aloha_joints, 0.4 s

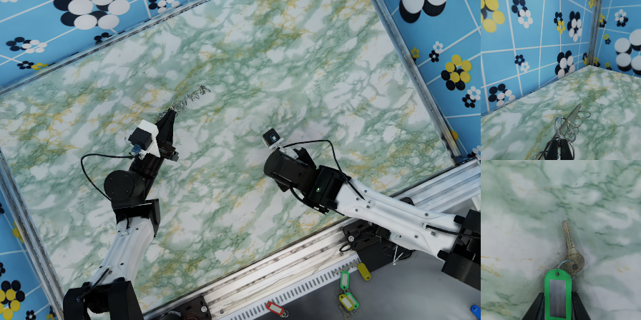R joints 38 89 43 -23 10 25, 266 -135 20, 38 7 -92, 19 -98 1, 20. L joints -17 116 52 63 32 0, 462 63 155, 64 -77 -3, -77 -64 1, 2. Camera 281 -23 815, 4 -2 -100, -42 -91 0
[-0.301, 2.018, 0.909, 1.093, 0.563, -0.004, 0.02, 0.669, 1.561, 0.750, -0.403, 0.181, 0.438, 0.21]

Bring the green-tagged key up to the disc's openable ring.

[-0.301, 2.018, 0.909, 1.093, 0.563, -0.004, 0.00, 0.602, 1.608, 0.924, -0.629, 0.100, 0.390, 0.15]
